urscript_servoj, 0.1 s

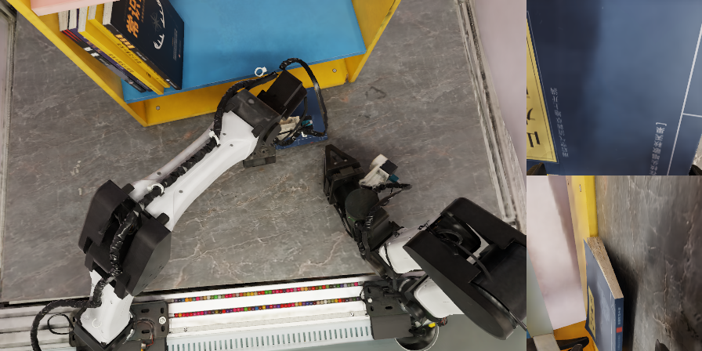R joints 34 104 8 73 21 101, 305 -166 41, 91 19 -37, -37 -5 -93, 44. L joints -45 131 108 -57 -13 41, 368 -4 44, 25 6 -97, -96 -9 -25, 86. Camera 142 -7 756, 18 -1 -98, -9 -100 0
servoj([0.5986, 1.8148, 0.1367, 1.2714, 0.3603, 1.7546]) # right
rq_move(134) # right
servoj([-0.7799, 2.2876, 1.8780, -1.0026, -0.2321, 0.7096]) # left
rq_move(17) # left

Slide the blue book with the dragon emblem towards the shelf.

servoj([0.5923, 1.8563, 0.1638, 1.2898, 0.3485, 1.7504]) # right
rq_move(136) # right
servoj([-0.7754, 2.2896, 1.8801, -0.9719, -0.2489, 0.7084]) # left
rq_move(18) # left
